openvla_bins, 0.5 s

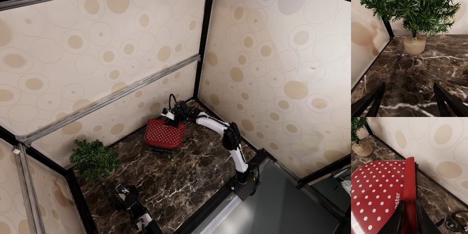R -62 34 1143, -76 24 61, 18 -82 55, 24. L -317 448 977, -71 -18 68, 65 -53 55, 95. Camera 1133, 1 -61 -80

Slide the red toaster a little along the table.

125 124 118 134 128 128 0 128 128 128 128 128 128 255
